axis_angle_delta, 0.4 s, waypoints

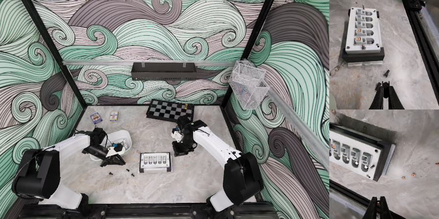R 240 -136 135, -3 33 -94, 29 -90 -32, 6. L 206 153 108, -17 -76 -63, -98 9 16, 8. Camera -123 -65 854, 69 -1 -72, 0 -100 1

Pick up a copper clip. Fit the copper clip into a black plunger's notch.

right position: 4.0 4.0 4.0; rotation: 0.49 0.55 -0.67 16.1; gripper: 0.0
left position: 5.0 -7.0 3.0; rotation: -0.80 0.42 0.42 15.8; gripper: 0.0
